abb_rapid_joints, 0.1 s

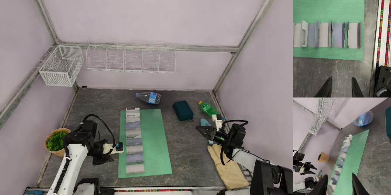R joints -11 84 32 27 -69 34, 337 -210 177, 50 85 -15, 41 -38 -83, 40. L joints 6 56 46 -75 29 83, 152 237 146, 12 -47 -87, -98 -19 -3, 30. Camera -95 85 881, 66 1 -75, 7 -100 6
T_ROB_R: MoveAbsJ [-11.1,84.3,32.1,27.4,-69.2,34.0], vmax, fine, tool0;
T_ROB_R: g_MoveTo 40.2;
T_ROB_L: MoveAbsJ [5.9,55.7,46.2,-74.6,28.5,83.3], vmax, fine, tool0;
T_ROB_L: g_MoveTo 29.6;

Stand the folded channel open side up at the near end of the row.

T_ROB_R: g_MoveTo 40.0;
T_ROB_L: MoveAbsJ [6.1,55.7,46.2,-76.4,29.5,83.6], vmax, fine, tool0;
T_ROB_L: g_MoveTo 30.0;
